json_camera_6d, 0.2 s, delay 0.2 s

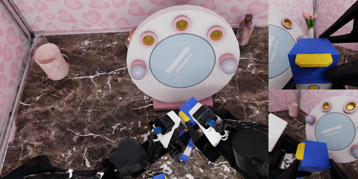R 151 67 663, -46 -50 73, 72 -70 -2, 56. L 136 79 714, 78 -59 21, 61 66 -44, 46. Camera 856, -13 -47 -87
{"right": {"position": [0.151, 0.067, 0.663], "rotation": [-0.521, -0.518, -0.678, 0.717, -0.697, -0.018], "gripper": 0.056}, "left": {"position": [0.136, 0.079, 0.714], "rotation": [-0.125, -0.475, -0.871, 0.610, 0.656, -0.445], "gripper": 0.046}}

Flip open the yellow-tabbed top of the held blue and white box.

{"right": {"position": [0.151, 0.064, 0.661], "rotation": [-0.519, -0.517, -0.680, 0.723, -0.690, -0.027], "gripper": 0.048}, "left": {"position": [0.137, 0.078, 0.713], "rotation": [-0.128, -0.473, -0.872, 0.609, 0.656, -0.445], "gripper": 0.044}}
